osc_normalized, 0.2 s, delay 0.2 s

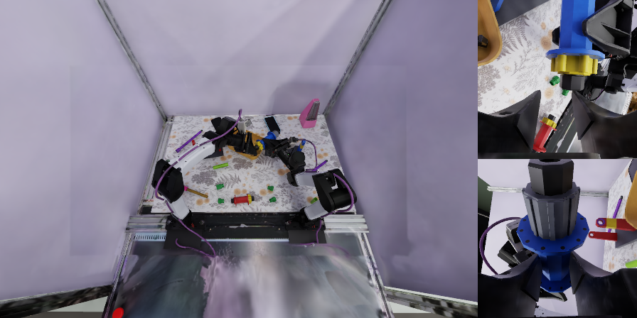R 351 -103 238, 80 58 16, 12 10 -99, 34. L 305 -40 218, 17 -83 -54, -55 -53 64, 45. Camera -174 11 958, 51 2 -86, 1 -100 -2

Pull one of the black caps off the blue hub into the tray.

[0.002, -0.002, 0.000, 0.000, 0.000, 0.000, 1.00, 0.005, -0.004, -0.001, -0.001, 0.002, 0.005, -0.02]
